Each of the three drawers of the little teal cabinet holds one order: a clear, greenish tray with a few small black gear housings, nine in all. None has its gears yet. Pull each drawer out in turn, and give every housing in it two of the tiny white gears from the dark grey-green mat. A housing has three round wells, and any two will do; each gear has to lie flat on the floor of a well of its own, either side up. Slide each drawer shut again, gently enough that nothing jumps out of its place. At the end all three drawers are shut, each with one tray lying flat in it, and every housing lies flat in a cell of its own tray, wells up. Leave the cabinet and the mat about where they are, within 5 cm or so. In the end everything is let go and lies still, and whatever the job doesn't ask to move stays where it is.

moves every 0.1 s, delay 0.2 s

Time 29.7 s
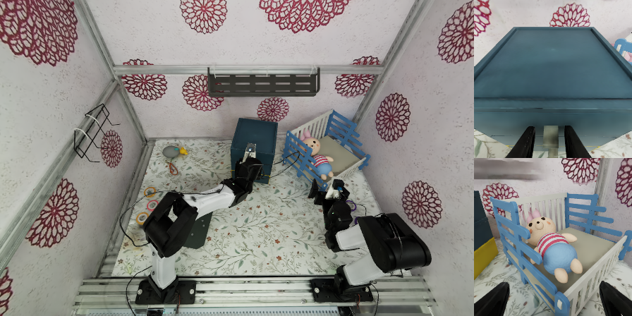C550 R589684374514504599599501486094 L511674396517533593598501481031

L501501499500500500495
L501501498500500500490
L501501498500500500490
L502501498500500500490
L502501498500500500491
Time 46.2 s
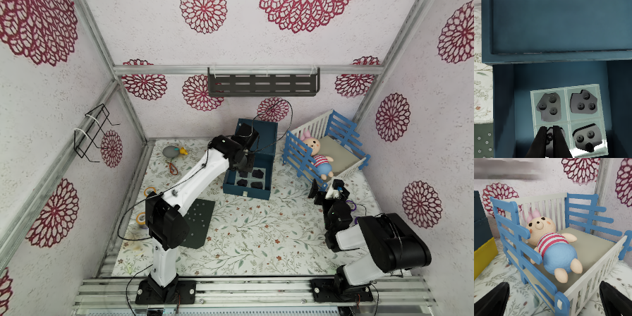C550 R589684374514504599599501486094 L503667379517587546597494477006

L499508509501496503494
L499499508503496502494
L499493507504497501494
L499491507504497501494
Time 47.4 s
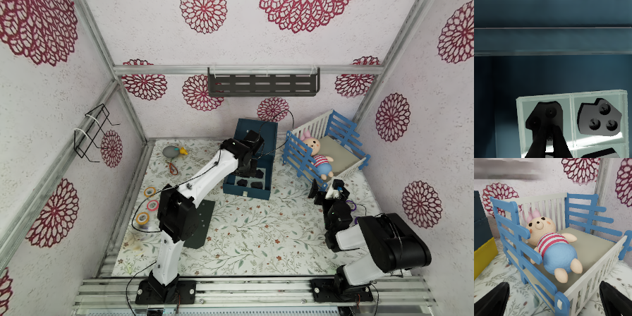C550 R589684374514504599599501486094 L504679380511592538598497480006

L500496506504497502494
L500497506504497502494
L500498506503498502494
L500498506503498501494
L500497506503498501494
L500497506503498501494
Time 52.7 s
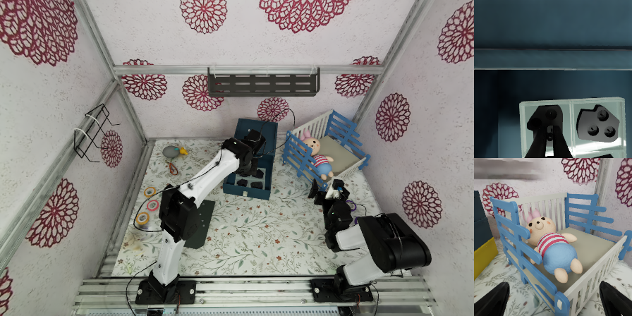C550 R589684374514504599599501486094 L505677382509590542598499482006

hold
hold
L500500500499500500514
L500500500499500500508
L500499500499500500506
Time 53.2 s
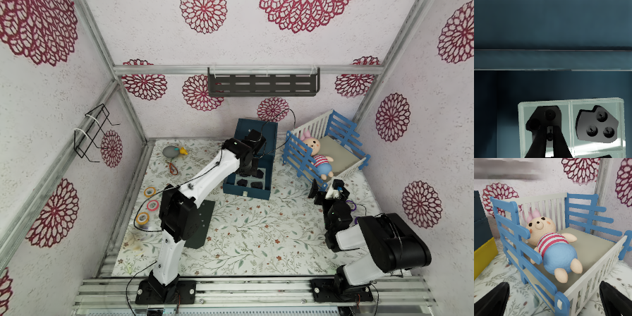C550 R589684374514504599599501486094 L505677382509590542598499482007

L500497500
L499489499501500499500
L498483498502500498500
L496470496505500496500
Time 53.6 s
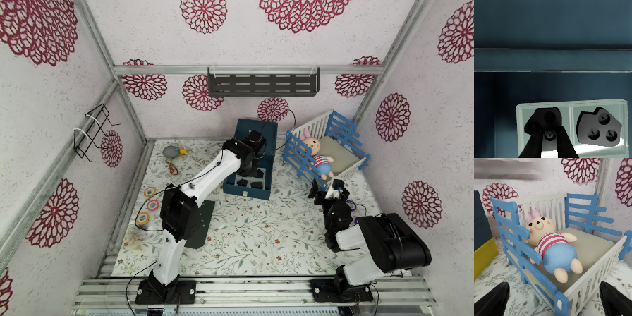C550 R589684374514504599599501486094 L505678383508590542598499482014

L494457494508500494500
L486440493512498491500
L478428493516497489500
L463436498518493490506
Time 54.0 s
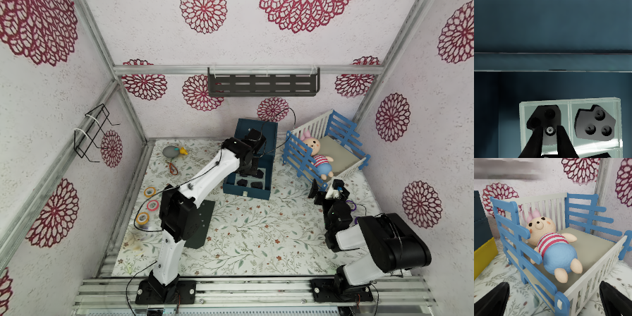C550 R589684374514504599599501486094 L505674382510589544598498482014

L453451505518490492506
L444473513517486495500
L442486517517485497500
L443497515516485498500
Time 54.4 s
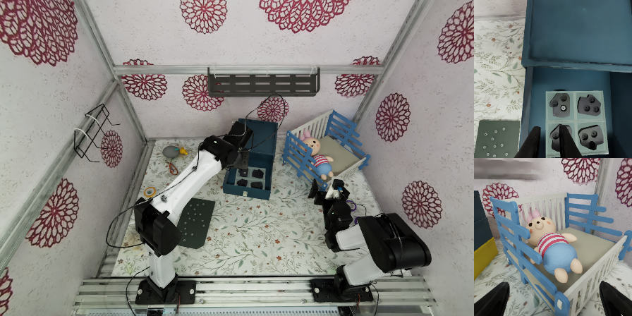C550 R589684374514504599599501486094 L494658380514581557599492487020

L445500515517485499500
L448505512516486499500
L450509510515486499500
L459522505512489500500
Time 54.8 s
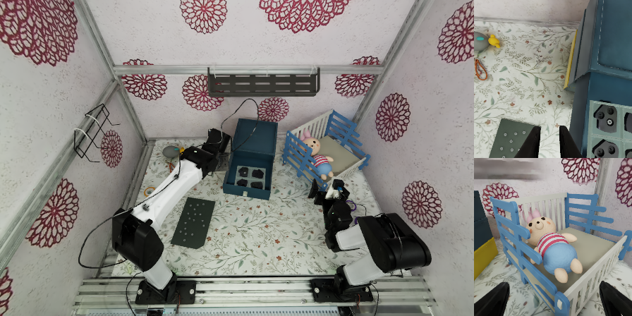C550 R589684374514504599599501486094 L475664382502576565600494504020

L467531501509492500500
L480543494505497499500
L487550489502500498500
L495550485500503497500
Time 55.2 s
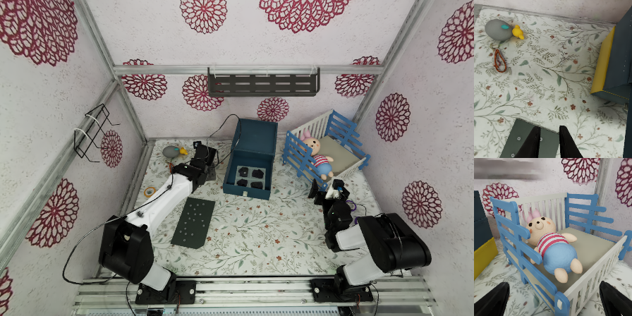C550 R589684374514504599599501486094 L461678380492575566599497515020

L501548483498506495500
L508539485498508494500
L511535487497509494500
L510530492496508495500
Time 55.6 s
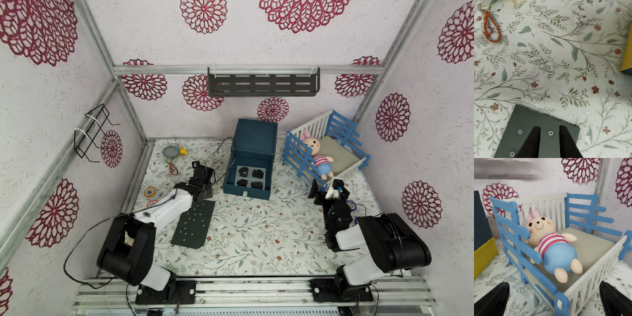C550 R589684374514504599599501486094 L457700372492581559599499515020

L508531494494506498500
L505527496494505499500
L502523496495503500500
L501513497497503500500
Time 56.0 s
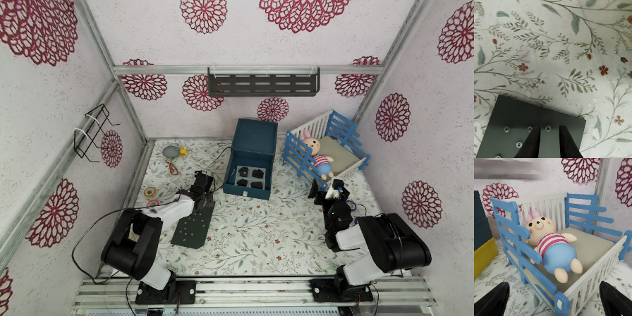C550 R589684374514504599599501486094 L459711368497585553599498510020

L501507499
L501503499
L500502500
L500503499
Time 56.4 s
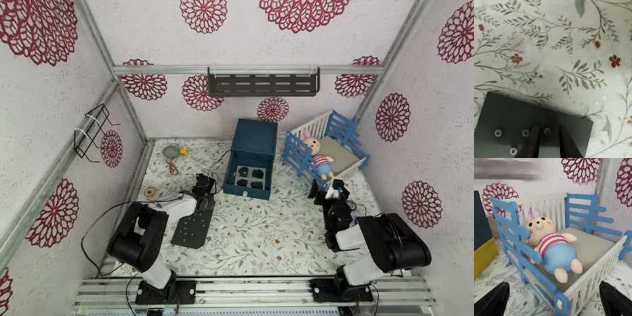C550 R589684374514504599599501486094 L459715367496587549600499509020

L500503499
L499504498499501500500
L499504499
L499504499
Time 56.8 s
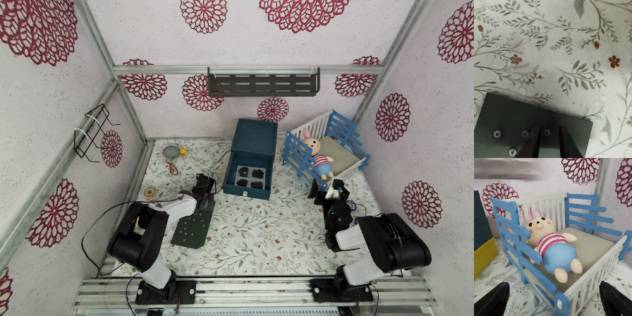C550 R589684374514504599599501486094 L459716367497587549600499509020

L499503499
L499503499499501499500
L498505498
L498506498498501500500
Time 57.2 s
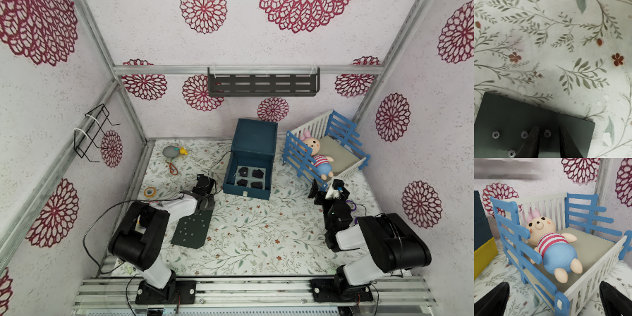C550 R589684374514504599599501486094 L459717367496587548600499509020

L499505498
L500504498
L500502499
hold
